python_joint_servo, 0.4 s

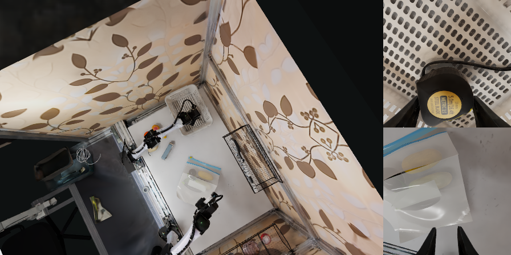R joints 18 94 89 -71 -1 -2, 328 -196 179, 22 9 -97, 35 -94 0, 28. L joints 4 141 127 -69 -7 -31, 507 362 44, 13 14 -98, 57 -82 -4, 69. Camera 421 165 1404, 5 9 -99, 87 -49 0
right.servo_j([0.312, 1.645, 1.555, -1.242, -0.010, -0.036])
right.gripper.move(0.028)
left.servo_j([0.074, 2.454, 2.214, -1.197, -0.118, -0.534])
left.gripper.move(0.069)

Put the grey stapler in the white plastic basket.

left.servo_j([0.082, 2.480, 2.223, -1.178, -0.099, -0.540])
left.gripper.move(0.093)
